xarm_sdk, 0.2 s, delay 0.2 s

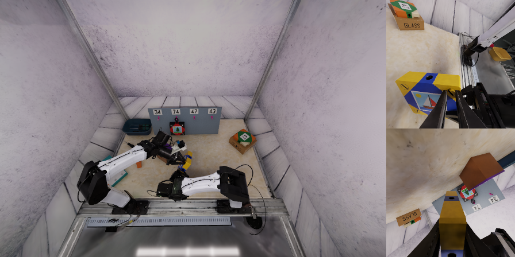R 175 10 134, 85 0 -52, 29 82 49, 30. L 203 -8 206, -18 -83 -54, -93 -4 36, 14. Camera -142 -67 893, 66 0 -75, 0 -100 0
right.set_servo_cartesian([175.3, 9.7, 134.1, 136.9, 44.7, 127.1])
right.set_gripper_position(293)
left.set_servo_cartesian([203.3, -8.0, 205.8, 146.1, -49.7, -60.7])
left.set_gripper_position(135)

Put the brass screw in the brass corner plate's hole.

right.set_servo_cartesian([175.3, 10.0, 134.3, 136.8, 44.6, 126.9])
right.set_gripper_position(0)
left.set_servo_cartesian([203.1, -6.9, 203.3, 146.2, -50.1, -61.9])
left.set_gripper_position(251)
